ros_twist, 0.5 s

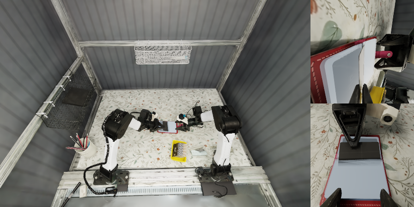R 340 -125 22, 8 88 -47, 100 -8 1, 53. L 330 -17 24, 6 -89 -45, -1 -46 89, 6. Camera -148 42 876, 64 -1 -77, -2 -100 -1

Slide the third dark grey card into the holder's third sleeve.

right_twist: {linear: {x: 0.001, y: -0.002, z: -0.001}, angular: {x: 0.01, y: 0.00, z: 0.00}}
right_gripper: {position: 0.052}
left_twist: {linear: {x: 0.001, y: 0.011, z: 0.005}, angular: {x: -0.02, y: 0.01, z: 0.00}}
left_gripper: {position: 0.000}
